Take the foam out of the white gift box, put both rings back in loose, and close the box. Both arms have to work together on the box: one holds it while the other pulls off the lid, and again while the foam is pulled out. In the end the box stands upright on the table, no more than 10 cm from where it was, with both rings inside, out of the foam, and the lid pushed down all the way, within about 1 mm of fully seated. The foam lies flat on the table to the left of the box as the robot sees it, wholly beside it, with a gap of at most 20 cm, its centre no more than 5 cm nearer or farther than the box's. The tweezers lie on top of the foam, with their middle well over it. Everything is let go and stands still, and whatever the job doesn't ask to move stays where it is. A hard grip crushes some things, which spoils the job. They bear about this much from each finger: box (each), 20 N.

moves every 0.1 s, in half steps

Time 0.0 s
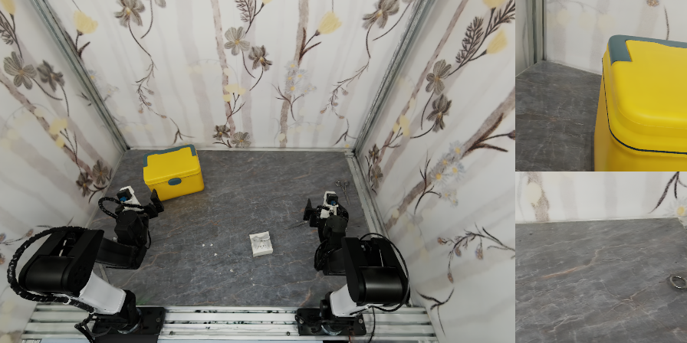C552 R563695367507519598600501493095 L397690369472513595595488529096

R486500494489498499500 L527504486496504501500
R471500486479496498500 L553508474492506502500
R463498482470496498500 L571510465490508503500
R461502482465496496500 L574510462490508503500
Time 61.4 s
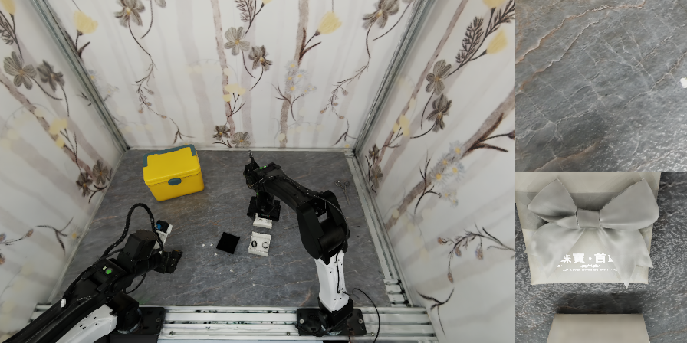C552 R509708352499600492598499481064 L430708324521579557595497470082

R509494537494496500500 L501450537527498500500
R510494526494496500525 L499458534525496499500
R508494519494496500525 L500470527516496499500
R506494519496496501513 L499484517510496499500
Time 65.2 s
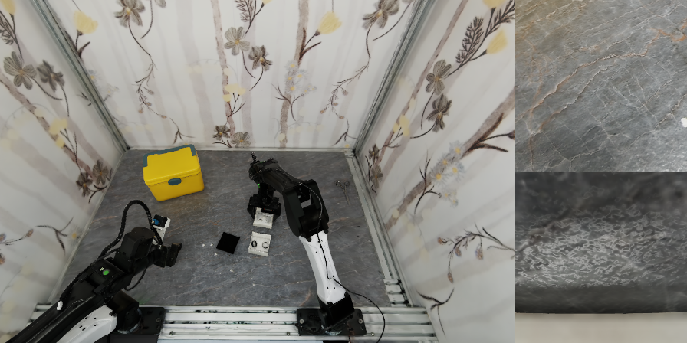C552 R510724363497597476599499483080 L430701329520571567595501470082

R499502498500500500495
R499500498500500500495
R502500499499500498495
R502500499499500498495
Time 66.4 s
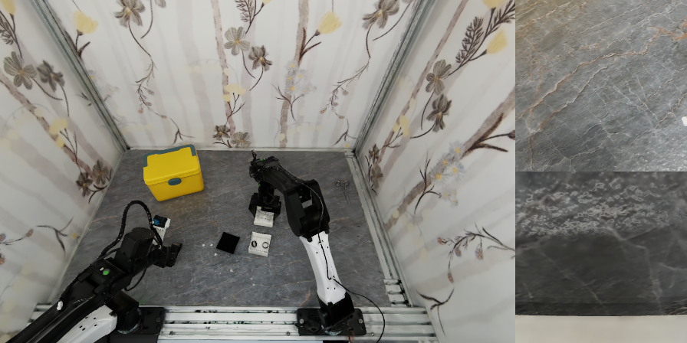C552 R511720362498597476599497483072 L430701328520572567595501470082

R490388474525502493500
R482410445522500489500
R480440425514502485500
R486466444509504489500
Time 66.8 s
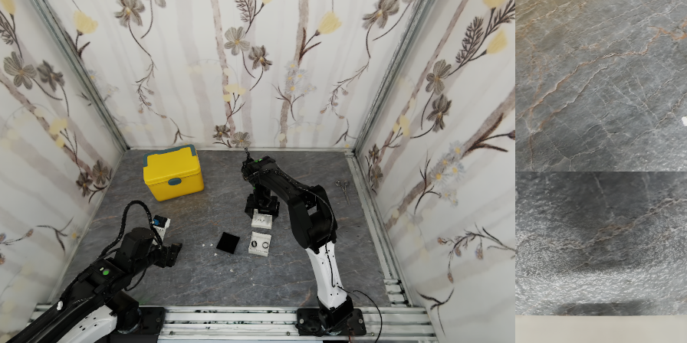C552 R508710355504599483599494485072 L430701328520572567595501470082

R485474450511506488500
R484472446514506490500
R488468460514506492500
R481462456517504493500
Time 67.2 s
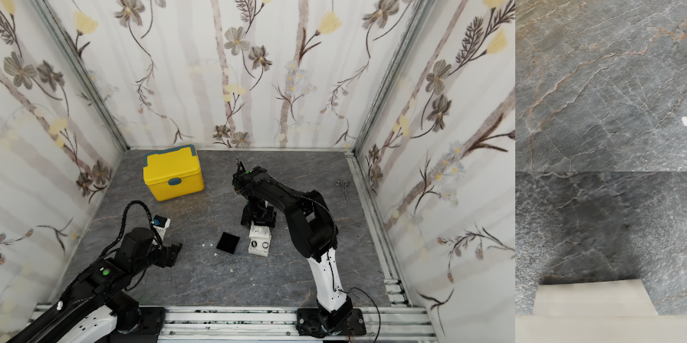C552 R506710343512598484598485485072 L430702328520572567595501470082

R480466462517506493500
R486470454514506492500
R486476460513506494500
R489480470512506497500
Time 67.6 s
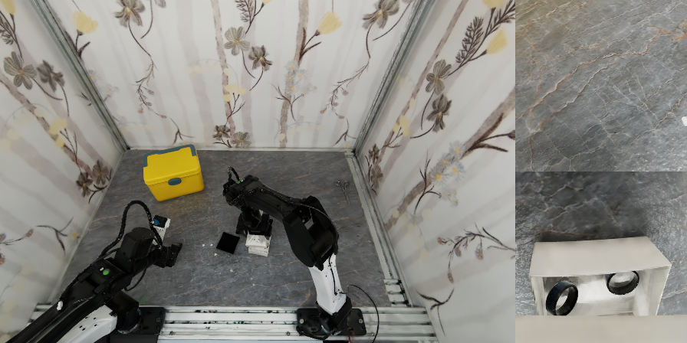C552 R504709335518597486597480485072 L430702328520572567595501470082

R492484479512506499500
R492484488512506499500
R492486494511504501500
R492488502511504503500
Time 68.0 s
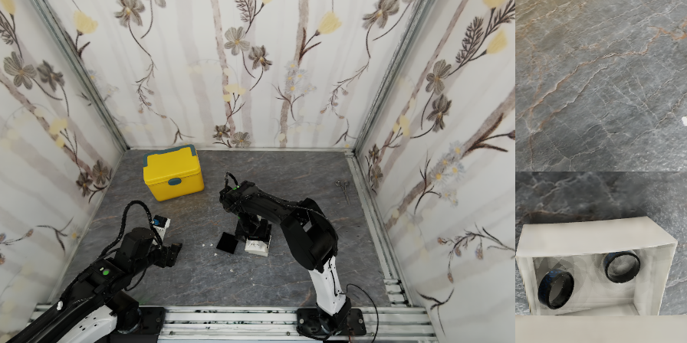C552 R504711332521597487596477483072 L430702328520572567595501470082

R495492506510502505500
R493494506510502505500
R493492506510502505500
R492486509510502505500
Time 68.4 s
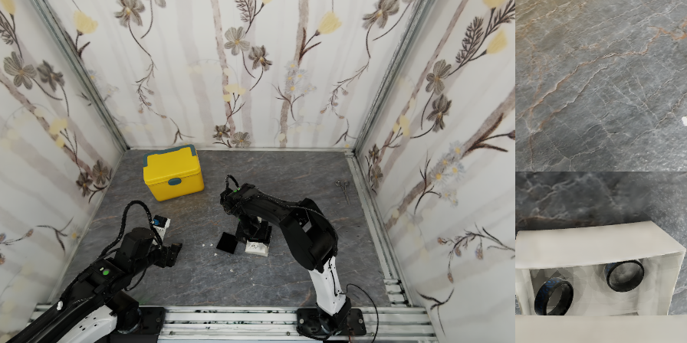C552 R504713332520597487596477483072 L430702328520572567595501470082

R492482507507500504500
R493478506507500504500
R493478506507500504500
R493478506507500504500
R493478506507500504500
R493478506507500504500
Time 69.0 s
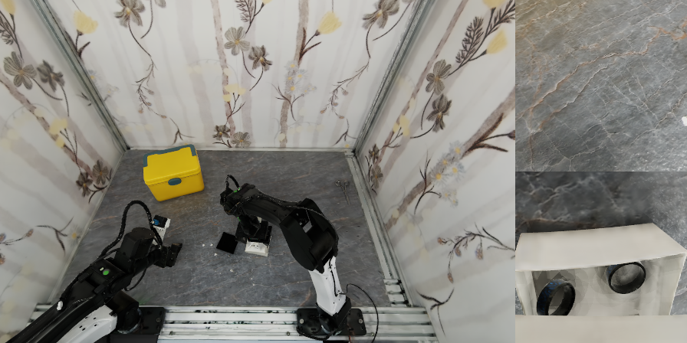C552 R504713332520597488596478483072 L430702328520572567595501470082

R493480506507500504500
R495488504
R497494503
hold
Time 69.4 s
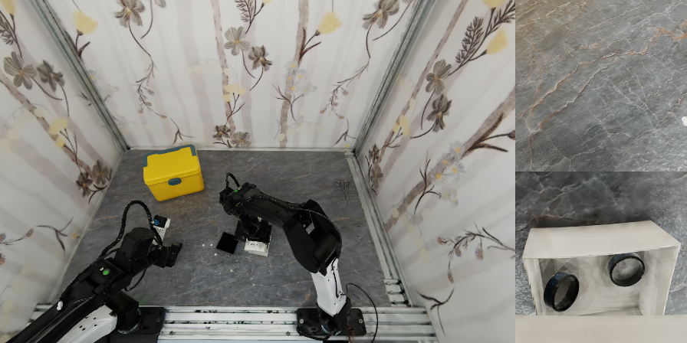C552 R503711333519598491596480482072 L430702328520572567595501470082

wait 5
R501500498
R505500494
R505500494
R505500494
R504508493
R506518492
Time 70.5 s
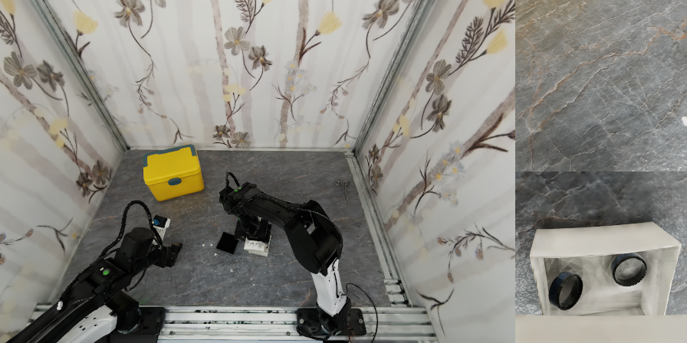C552 R503710333518598492596481482072 L430702328520572567595501470082

R506524492
R505526494
R503528495
R503530495
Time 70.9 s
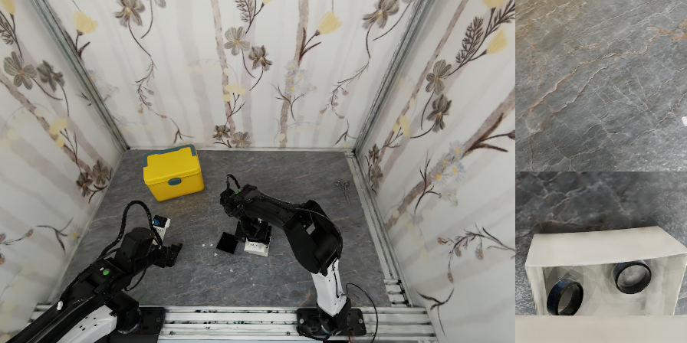C552 R503713333517598492597481482072 L430702328520572567595501470082

R505526494
R505520494
R505518494
R506518492494498495500
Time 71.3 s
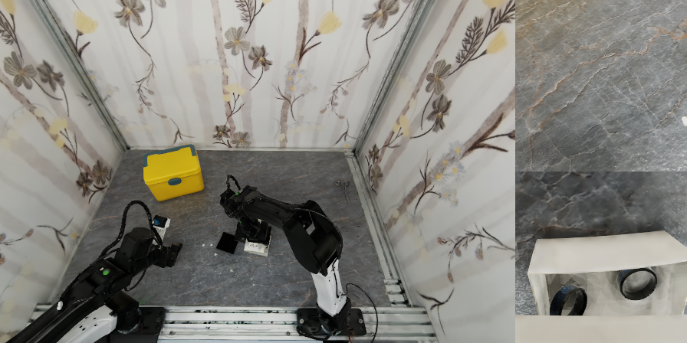C552 R503714333517598493597482481072 L430702328520572567595501470082

R512516497494498495500
R516516499494498495500
R520514503494498495500
R523514506
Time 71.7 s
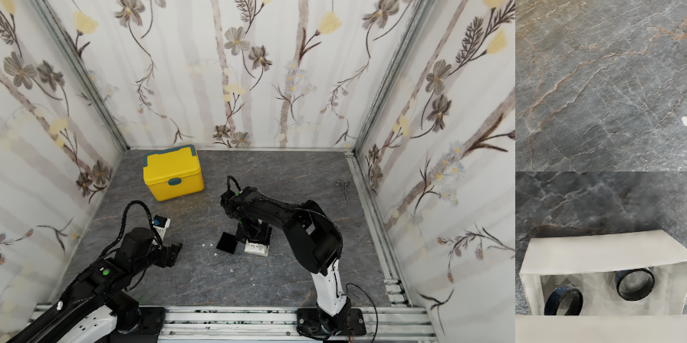C552 R503714333517598492597482482072 L430702328520572567595501470082

R524512510
R527512513
R521510508
R516508504
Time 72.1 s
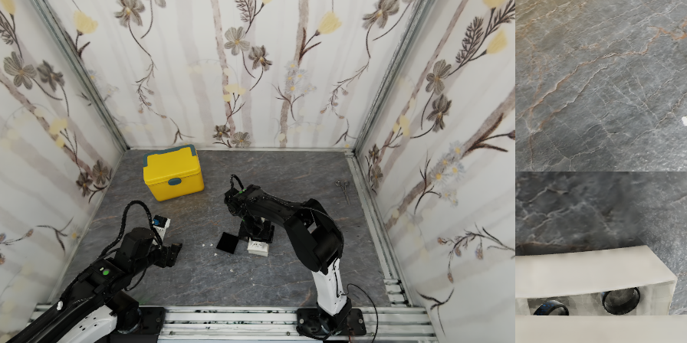C552 R506714334518598492596481482072 L430702328520572567595501470082

R513510502493498504500
R513510502490500509500
R515510502486500515500
R509508502485500519500
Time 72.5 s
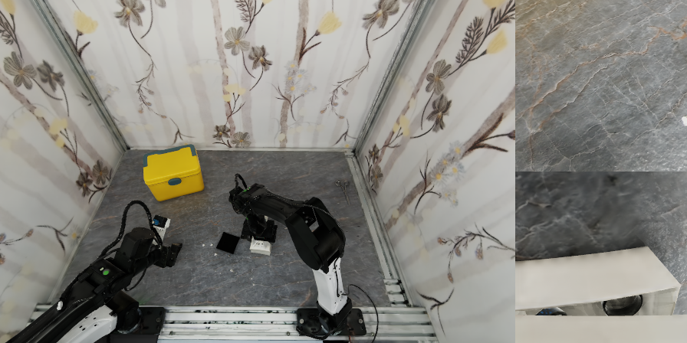C552 R508716335515598488597483481072 L430702328520572567595501470082

R504508499482500524500
R499508498481498528500
R499508496482498530500
R497508497480498531500
